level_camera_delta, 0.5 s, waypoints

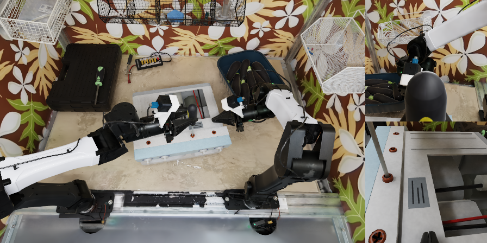R 126 653 361, -93 37 -4, -5 -3 100, 0. L 33 508 295, 96 -2 27, 27 2 -96, 27. Camera 834, 1 88 48, 100 -1 0

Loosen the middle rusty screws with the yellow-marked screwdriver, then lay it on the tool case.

R505517494497498492500 L500506505496435503473
